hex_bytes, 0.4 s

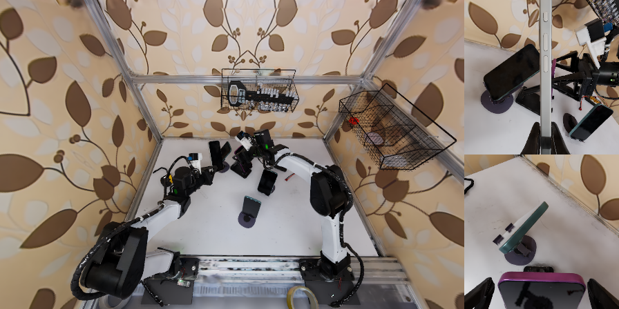R 40 652 555, -64 59 49, 61 0 79, 92. L -86 617 426, 58 25 77, 74 -56 -38, 8. Camera 798, 0 77 64, 100 0 0

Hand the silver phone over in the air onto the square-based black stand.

9386FC57082F859909012800800800800800800FFF
